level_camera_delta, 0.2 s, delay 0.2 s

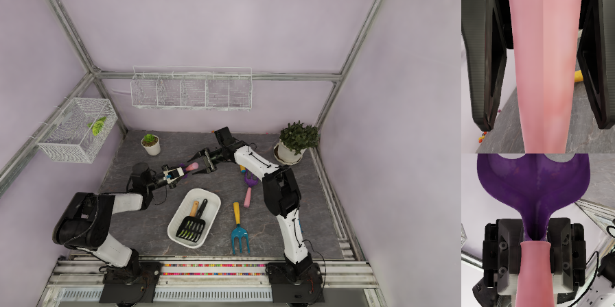R -146 687 480, -92 32 -24, 39 58 -72, 51. L -179 719 486, 83 13 55, 39 58 -72, 18. Camera 889, 1 78 63, 100 -2 0

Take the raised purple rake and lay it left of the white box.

R581511546534495475501 L477520481462490506482
